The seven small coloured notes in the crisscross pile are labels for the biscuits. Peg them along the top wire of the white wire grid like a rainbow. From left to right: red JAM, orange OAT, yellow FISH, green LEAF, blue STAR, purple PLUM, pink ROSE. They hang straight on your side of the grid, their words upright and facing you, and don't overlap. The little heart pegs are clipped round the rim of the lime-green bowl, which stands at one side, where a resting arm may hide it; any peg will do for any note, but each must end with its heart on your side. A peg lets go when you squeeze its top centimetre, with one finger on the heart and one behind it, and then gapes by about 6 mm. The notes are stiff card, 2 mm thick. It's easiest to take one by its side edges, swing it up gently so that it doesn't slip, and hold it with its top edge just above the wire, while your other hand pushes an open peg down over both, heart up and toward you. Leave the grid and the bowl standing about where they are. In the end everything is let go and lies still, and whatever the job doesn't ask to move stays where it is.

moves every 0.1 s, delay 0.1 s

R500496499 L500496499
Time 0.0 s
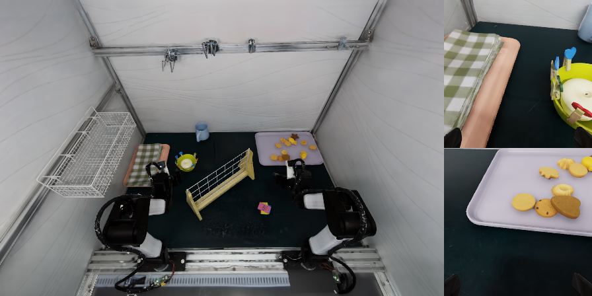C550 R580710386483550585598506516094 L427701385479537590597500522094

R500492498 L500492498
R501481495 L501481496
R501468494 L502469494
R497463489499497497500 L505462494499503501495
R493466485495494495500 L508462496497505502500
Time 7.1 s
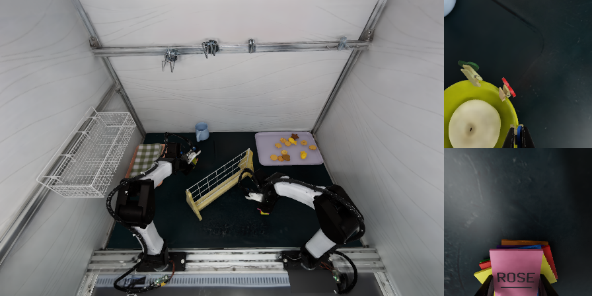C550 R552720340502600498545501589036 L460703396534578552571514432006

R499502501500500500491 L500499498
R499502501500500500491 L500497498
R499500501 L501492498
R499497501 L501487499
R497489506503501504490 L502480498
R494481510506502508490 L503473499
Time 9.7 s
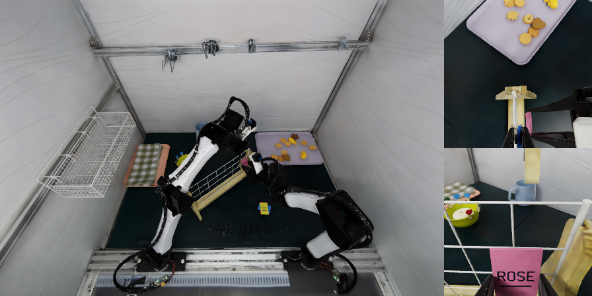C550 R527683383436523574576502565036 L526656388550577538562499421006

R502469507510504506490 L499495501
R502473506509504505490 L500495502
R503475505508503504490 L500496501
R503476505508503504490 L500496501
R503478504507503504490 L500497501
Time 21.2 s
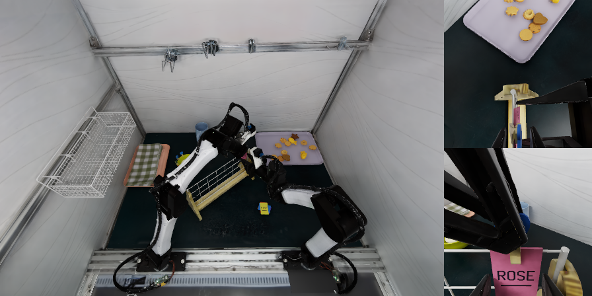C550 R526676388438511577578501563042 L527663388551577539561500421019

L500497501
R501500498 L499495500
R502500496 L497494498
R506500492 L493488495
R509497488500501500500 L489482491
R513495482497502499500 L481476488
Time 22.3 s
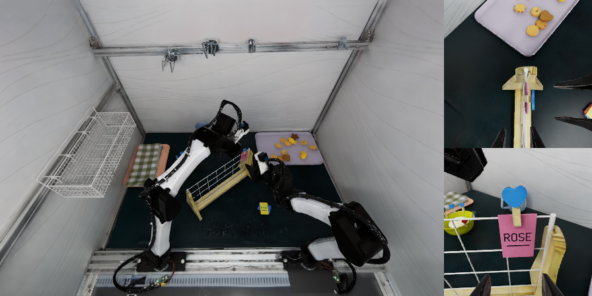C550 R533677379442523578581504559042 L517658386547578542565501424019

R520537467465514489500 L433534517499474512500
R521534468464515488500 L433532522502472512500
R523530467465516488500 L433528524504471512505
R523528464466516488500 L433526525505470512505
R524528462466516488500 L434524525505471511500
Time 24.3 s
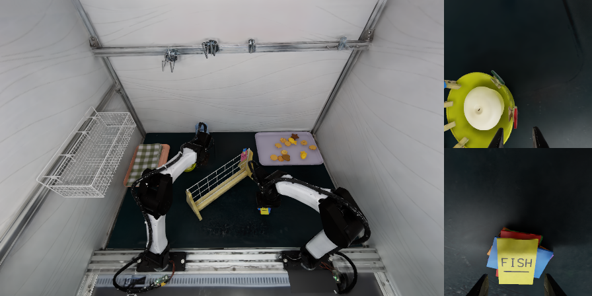C550 R551715341500600500600500501046 L467697402484585551594528483024

R502496496497502499500 L497503498
R502495496497502499500 L498503498
R502496496498502499500 L498502498
R502498496 L499501498
R502499497
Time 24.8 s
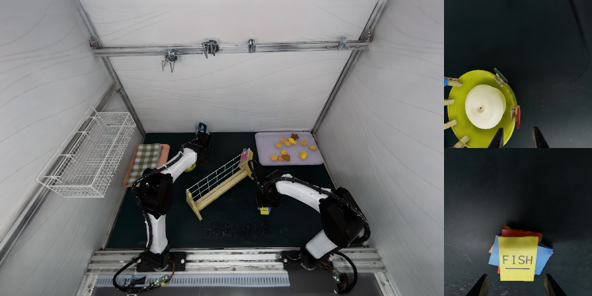C550 R551714340500600499600500500046 L466698402482585550594529484024

hold
hold
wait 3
R499502501 L499502501500502500500
R499505501 L498505502
R499510501501501501500 L496509504500504501500
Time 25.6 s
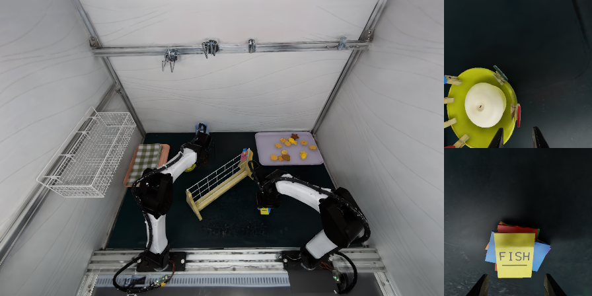C550 R552714340501600498600499499046 L465699401481586548594530484024

R500516500 L496511508501506500500
R500517498 L498511510502506500500
R501516498 L501511511502505499500
R501512499 L504507511502504499500
R501509499 L506504509502503498500
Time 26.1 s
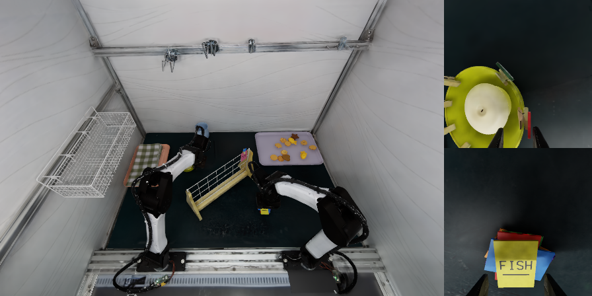C550 R551716340500600499600500498046 L462703402481585548593531481024

R502508497 L505502507502503498500
R502508496 L505500506502503498500
R502508496 L504500505501503499500
R502506497 L504500504
R501504499 L504500504
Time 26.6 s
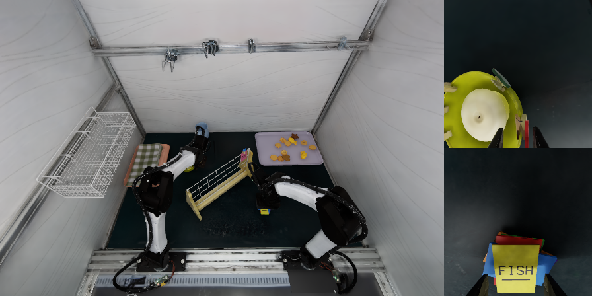C550 R551718340500600498600500498046 L463704403482585549593531480024

R500501499 L504499504
L503499503
L502498503
L501497502
L501497502
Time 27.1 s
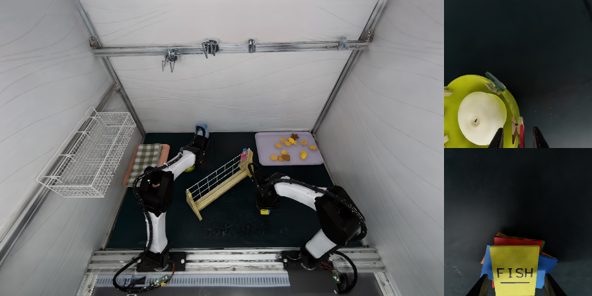C550 R551719340500600498600500498046 L464705403483585550593530479024

L501497502
L500497502
L500498502
L500498501
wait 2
R500502500 L500499501501499499476
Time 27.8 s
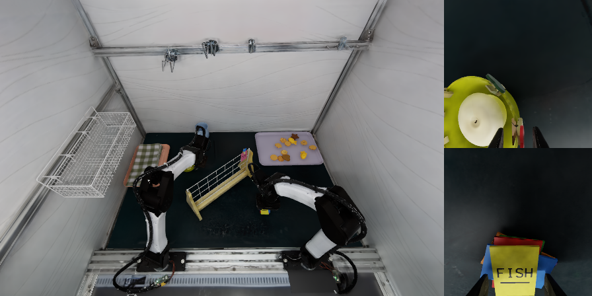C550 R551719340500600498600500498046 L464705404484585550593530479024

R500503500 L500499501501499500476
R500505500 L500499501501500500492
R500506501 L500499500500500500493
R499505502 L500499500500500500493
R499504502 L500500499500500500493
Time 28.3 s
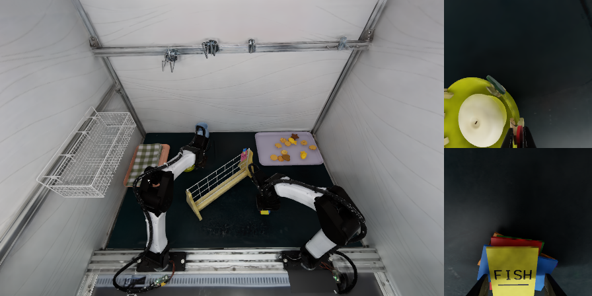C550 R552720339500600498600500498046 L464704404484585550593530479008

R498503502500500500480
R499502502500500500480
R500502501500500500488
R500502501500500500491
R500502501500500500491 L500498499
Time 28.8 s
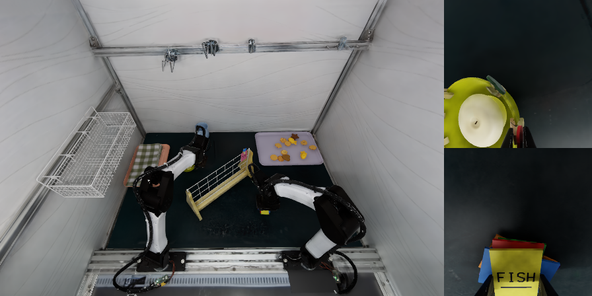C550 R552720339500600498600500498035 L464704404484585550593530479008

R500502501500500500491 L501496499
R500500501 L502492499
R499497501 L503487499
R494490503504499501490 L505481498
R489484504507497502490 L506477496
R478474508515495505490 L509469488499503499493
R467465512523492508490 L511461481498507497493
R459458517531490511490 L517446468497513495493
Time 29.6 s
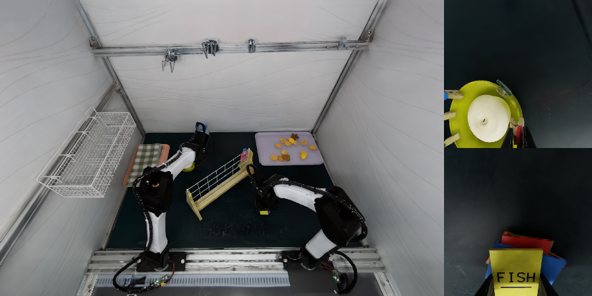C550 R548718339499600502600501501035 L465699404484585550593530478008

R457458520534490512490 L522432460497518492493
R457460520535491512490 L526425452496523491493
R456460522536492512490 L528427445495526490493
R455457524537492513490 L529438437492529491493
R454454526538492514490 L530446431490531491493
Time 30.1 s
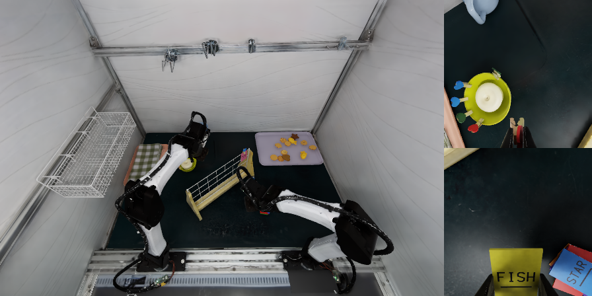C550 R532708342483592536597510521035 L472673392504586551589520459008

R452450527539491515490 L532454428489532491493
R451447526540490516490 L533458427490532490493
R450443526540490517490 L530470433491528491493
R449440525541489517490 L528479439492524492493
R448438524541489518490 L523493453493517494493
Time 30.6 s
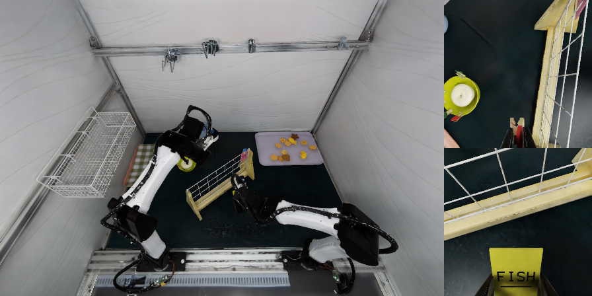C550 R516698348464569563591511539035 L483656371529587539571507430008

R448440522541489517490 L519502464495512496493
R452441520539490517490 L513506475497508497493
R454439519538490517490 L509507481497505498493
R462440518534491517490 L507501489499504498493
R470443515530492516490 L505498492500503497493
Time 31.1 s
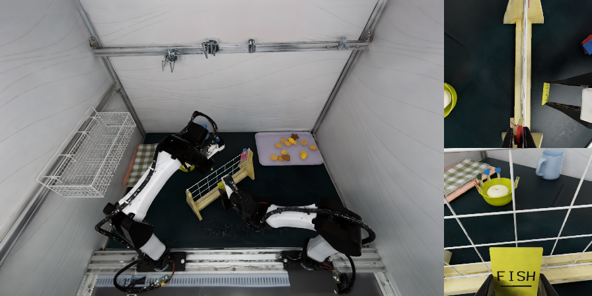C550 R498689355447536576583503556035 L489657362535589530563502423008

R479449511523494514490 L504497492500503497493
R485454508518495512490 L504497492500502498493
R491461505513497510490 L503497492500502498493
R493467503510498509490 L503497492
R494471502507499508490 L502498493
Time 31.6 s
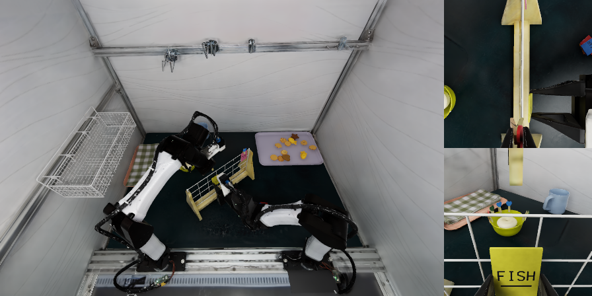C550 R492682358440518578579498561036 L489657361536588530563501422008

R495475501506499507490 L502498495
R495476501505499506490 L501500498
R495476501505499506490
R496479501505499505490
R497482501504499504490
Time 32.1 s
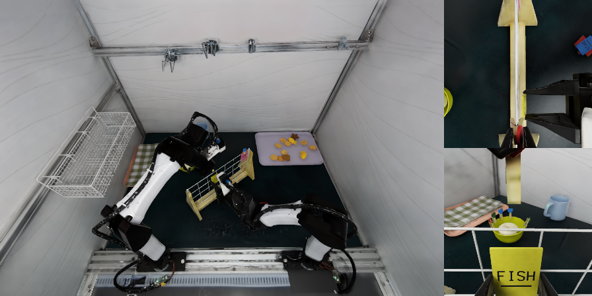C550 R492679359439514578579499562036 L490656360538588530562500421008

R499489500502500503490
R500493500
R500496500
R501497500
R501498500
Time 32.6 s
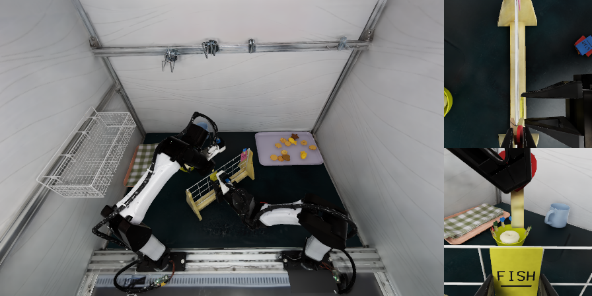C550 R491676359438510578578499562036 L490656360538588530562500421008

R501498500
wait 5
R500502500
hold
R499502500
R498502501
R498502502 L501501500
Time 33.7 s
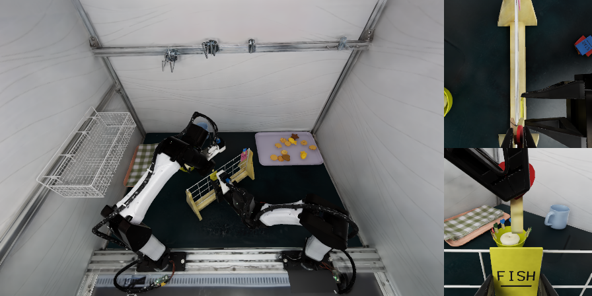C550 R491675359438509578578500562036 L490656360538588530561500421008

R498503503 L501502499
R498505502 L500502499
R498506501 L500502499
R499507501
R499507501 L500499500
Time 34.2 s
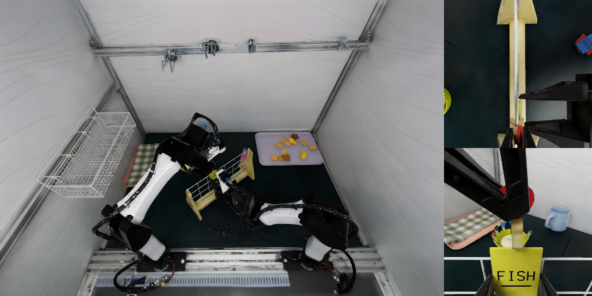C550 R490673359438508578578500562036 L490658359537588529561500421008

R499508501 L500501500
R499507501 L500503499
R499507501 L500506499
R499505501 L500505499
R500503501 L500504499
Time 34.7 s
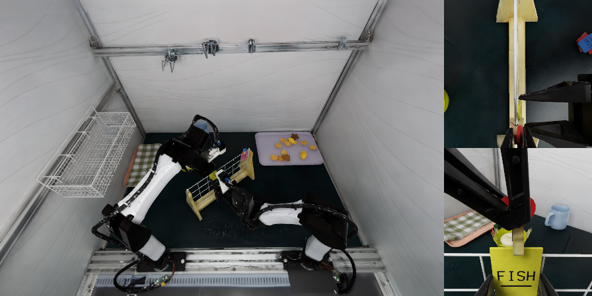C550 R490675359438509578578499562036 L490660359537588528561500421008

L500500500
L500497500
L500495500
L500495500
L500495499
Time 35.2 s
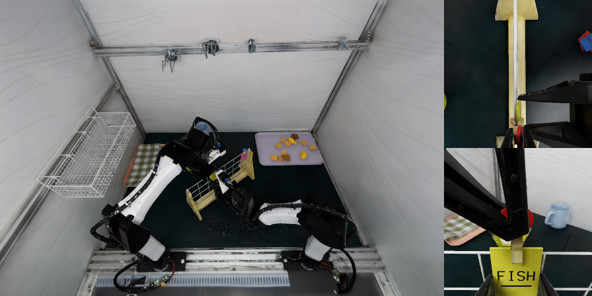C550 R490676359438510578578499562036 L490662359537588528561500421008

L500495499
L500496499
L500497499
hold
hold
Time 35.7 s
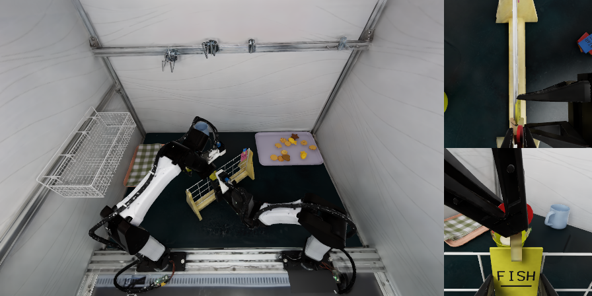C550 R490675359438510578578500562036 L490661359538588530561500421008

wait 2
L499500501
L499500502
L498500502
R499501500 L497500503
L498501503
R500501500 L498502502
R500501500 L499504502
L499507502
L499508501
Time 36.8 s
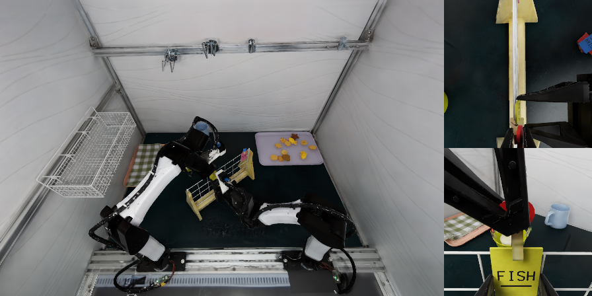C550 R490676360438510578578499562036 L490661359538588530561500421008

L499507501
L499505500
L499504500
L499503500
L498503500
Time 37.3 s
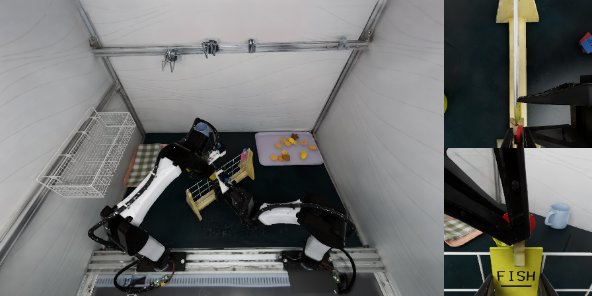C550 R490676360438509578578500562036 L490663360538587530561501421008

L499503500
L499502499
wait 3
L499501499500501500514
L499501500500500500512
L499500500500500500510
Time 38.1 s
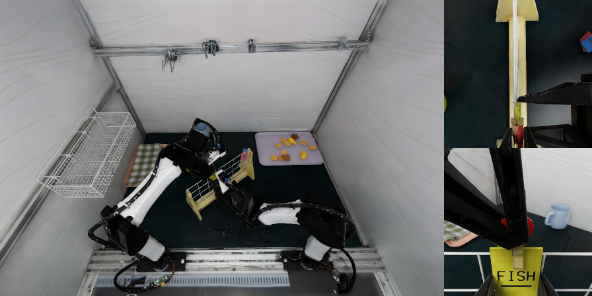C550 R490675360438509578578500562036 L490664359538588530561500421014

hold
hold
hold
R500501500500500499514
R500501500500500500506
hold
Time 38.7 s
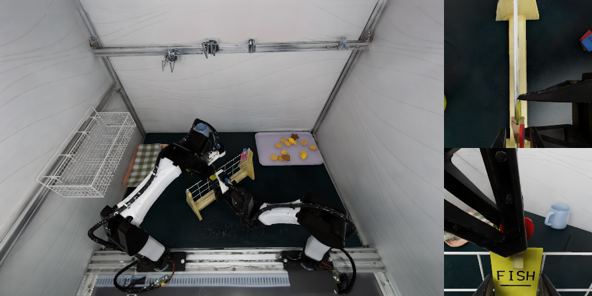C550 R490676360438509578578500562041 L490664359538588530561500421019

hold
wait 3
R501499498 L499496499
R503499496 L498494498
R506499492 L495486496
R509496488500499500500 L492480493
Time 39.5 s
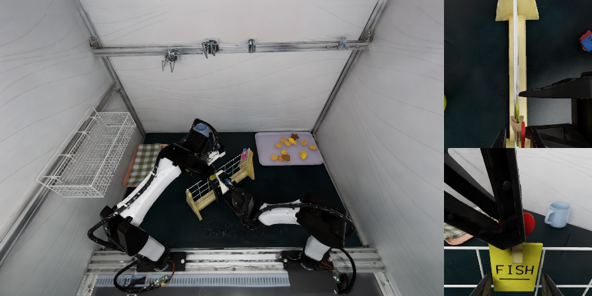C550 R490677359438511578578499562041 L489663359538588530561500421019

R517495485498498497500 L488476493500498499500
R522492483497497496500 L484478491499496500500
R528498483493494489500 L479490497498489499500
R533510485488492483500 L477501502497483498500
R537523486484490476500 L474514510497474497500
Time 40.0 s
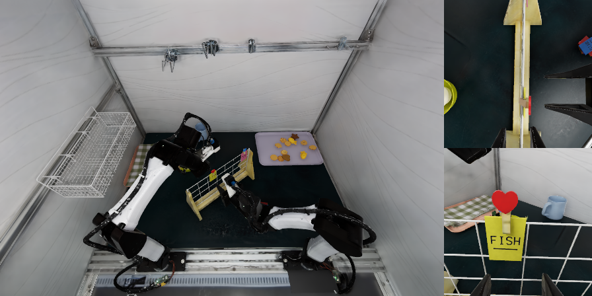C550 R498677355437517576577497564041 L484654358538586534565501424019

R541534485481488471500 L472525517497468496500
R541542481479486467500 L472529525498464495500
R542545479478484466500 L471527530500462494500
R541539477478483466500 L472524532502461494500
R541533477478483468500 L471522532503461494500
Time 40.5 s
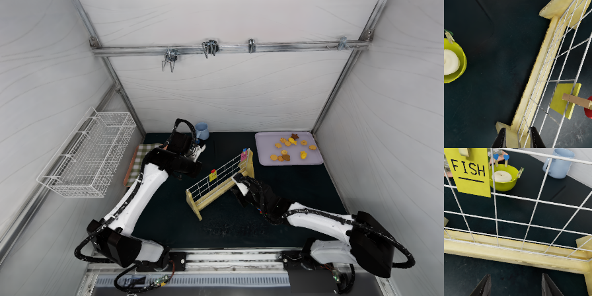C550 R517688353443555561567489573041 L473664364527586543590493457019

R542529475478483469500 L471521532503460494500
R544528473478482469500 L469522532503460494500
R546529472478482469505 L469523531503459494500
R546531472477482469505 L468526530502459494500
R548532471477482469500 L468529530501459495505
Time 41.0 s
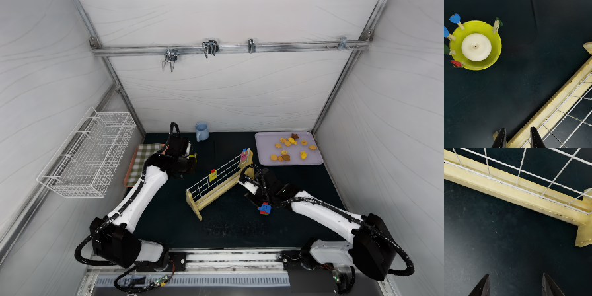C550 R531697350458582539554487583044 L463671372514584553599486497019

R548529472477482470500 L467532530500459495505
R545526473478483471500 L466533529500459495500
R541524475478483472500 L465533528500459495500
R533522478481485476500 L465533526500459496500
R528519482484487479500 L465534524500459496500
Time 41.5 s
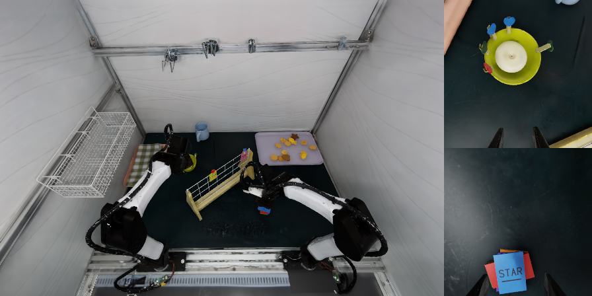C550 R546709345486598511537495593046 L453680382495584554588478541024

R520512485489490485500 L469533522500462497500
R513506489492493489500 L472531521502465497500
R509499491495495493500 L479527518503471498500
R507496492496496495500 L483526514503475499500
R506494493496497496500 L488521510502481501500
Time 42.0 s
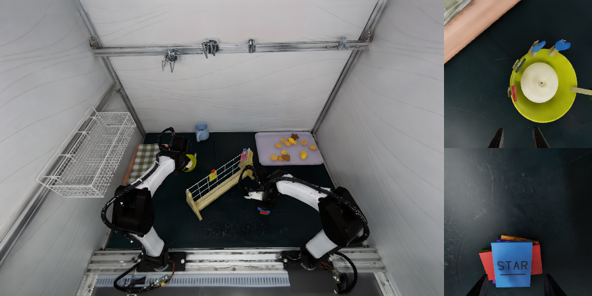C550 R551715343499600501530500595046 L444693389481586547564475572024

R505494493496497497500 L490518507501486502500
R505494493496497497500 L491513504500490503500
R505495492496497497500 L492510502500493503500
R505496492497498497500 L493509501499495504500
R505498493497498497500 L493509501498496504500
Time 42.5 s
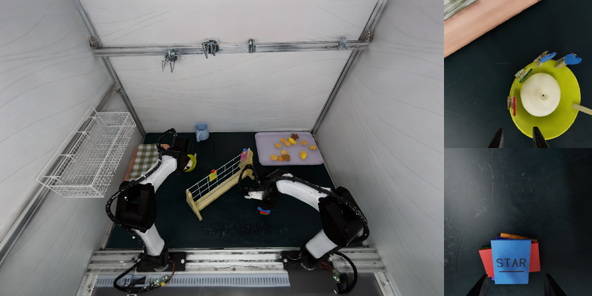C550 R551714342500600500528500596046 L443696391477585547555471578024

R504499495 L493509500498496504500
R501499497 L493509500498497505500
R500499499 L494508500498497504500
L496504500499498503500
L498501500
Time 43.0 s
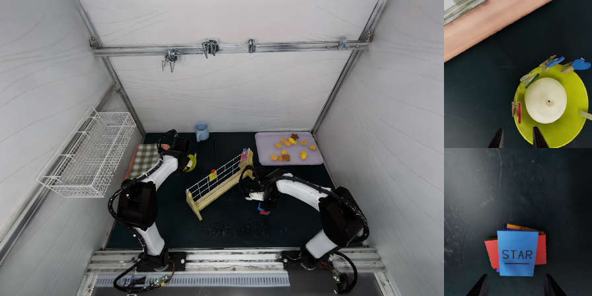C550 R553714341502600498527502596046 L441698391474585545553474580024

hold
hold
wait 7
R499502501501501501500 L499504501
R499505501501502501500 L498507503500501500500
R499510500500503501500 L497512506
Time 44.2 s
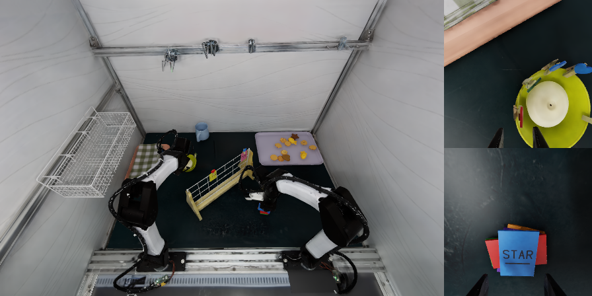C550 R552714341502600498527501596046 L441698391472585545553474581024

R499516500500503500500 L496517509500502500500
R500517497499503500500 L495516507
R501518496498503499500 L496513505
R502513496498503499500 L498509501
R502510496498502499500 L500509499
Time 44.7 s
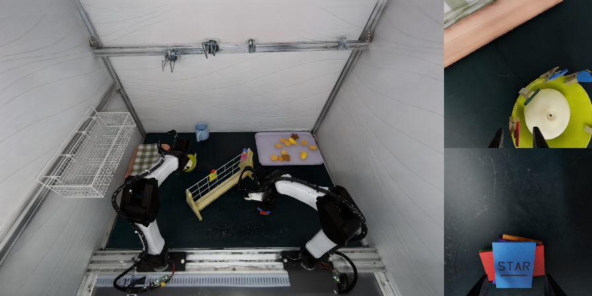C550 R551717342501600500528500596046 L440701394472584546553474581024

R503508495498502499500 L499509498
R503508495498502499500 L499510497
R504508494498502499500 L499510497
R504508494497502499500 L499510496498502499500
R503507495498502499500 L499509497
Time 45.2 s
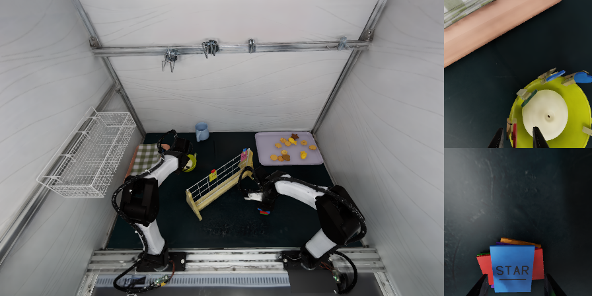C550 R551718342501600500529500596046 L440701395472584547554473580024

R501504498 L500505498
R501502498
hold
hold
hold
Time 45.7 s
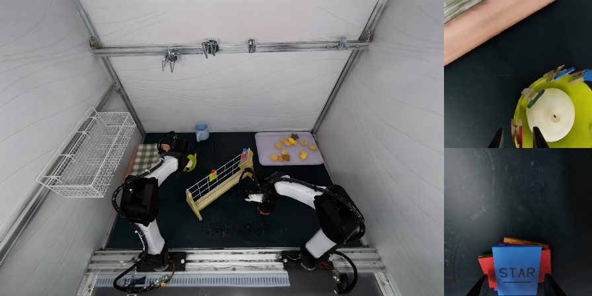C550 R552719341502600498530501595046 L440703394473585546555474580024

hold
R500502500 L500499500500499500476
R500504500 L500499500500499500476
R500506500 L500499500500499500492
R499506501 L500499500500500500495
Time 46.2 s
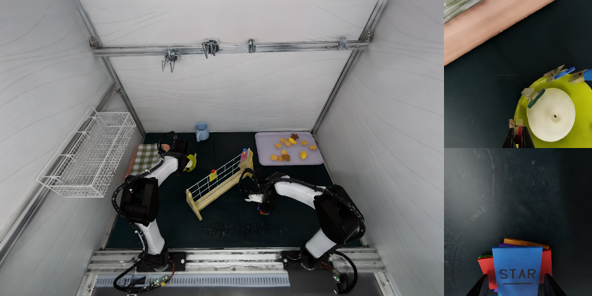C550 R552720341502600498530501595046 L439703394473585546555474580006

R499505501 L500499500500500500495
R499503501 L500499500500500500495
R499502501500500500480
R499502501500499500480
R500502500500500500488
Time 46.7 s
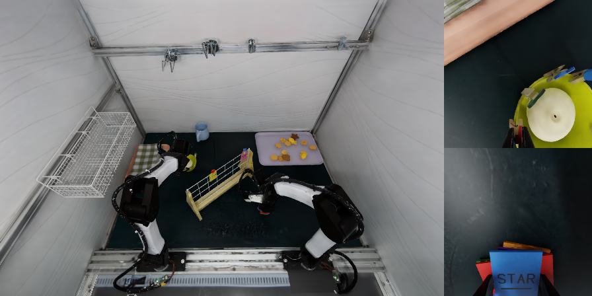C550 R552721341502600498530501595037 L439703394473585546555474580006

R500502500500500500491
R500502500500500500491 L500498500
R500502500500500500491 L500496499
R500500500 L499491499
R499498500 L499487498
R496491503502501503490 L498480497
R492484505504502507490 L498474496
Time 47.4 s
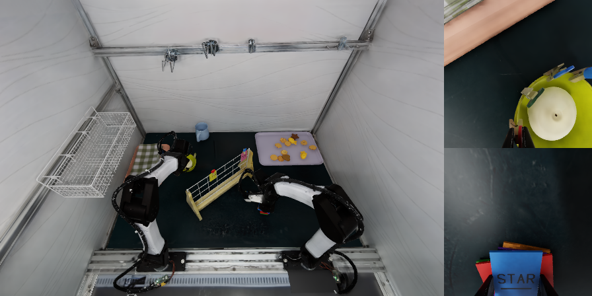C550 R552721341502600498530501595035 L439703394473585545555475580006

R484474511509505514490 L503467495501505501495
R476465517513507520490 L509462495502510502495
R470458521517510526490 L520456495503519503495
R466457523519511529490 L530454494503526504495
R464459524519512530490 L539453493502532504495
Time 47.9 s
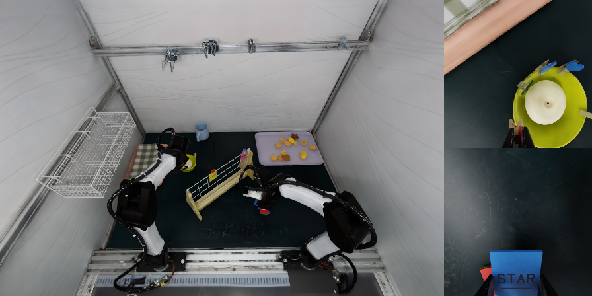C550 R546714345485598511536495593035 L441694392475585546562477575006

R463457527520512531490 L543453493502535505495
R461455530521512532490 L543453492501537505495
R460451531522512534490 L543454491501538506495
R458448531523512534490 L544455490501538506495
R458444532524512535490 L544456488502539506495
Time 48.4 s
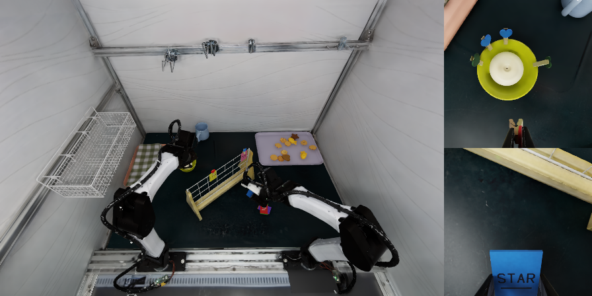C550 R535705352460585534552491585035 L457680389492584553588482543006

R458441534525512536490 L545459487501539506495
R460437535526513536490 L544461486501539505495
R462433536527514537490 L545464487502539505495
R463431537528515537490 L546471487501539506495
R467434536526515536490 L547478486500539507495
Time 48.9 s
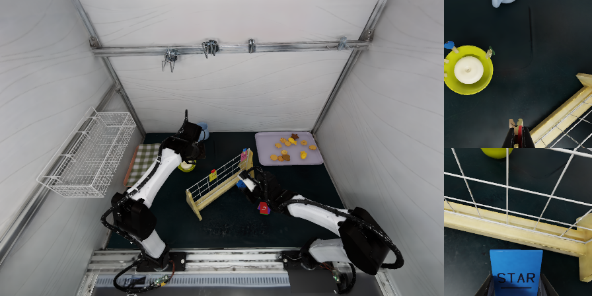C550 R521695360440557556565493576035 L474665386511584554599487499006

R470436535525515534490 L548481487499539507495
R477437532523513531490 L548482486498539507495
R483439529521512528490 L547481486499539506495
R490445523518510523490 L545482484499538506495
R493450518515508519490 L544485482498537506495
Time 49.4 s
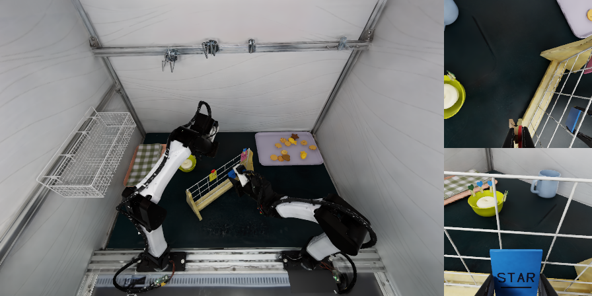C550 R511687369437528572575499566035 L492657383527585545590495456006

R496455513512505515490 L539492480498533505495
R498459510510504512490 L534500478498529505495
R498463508509503510490 L525509477497522504495
R498466508508503509490 L521510481498517502495
R498468507507503508490 L516508487500512500495
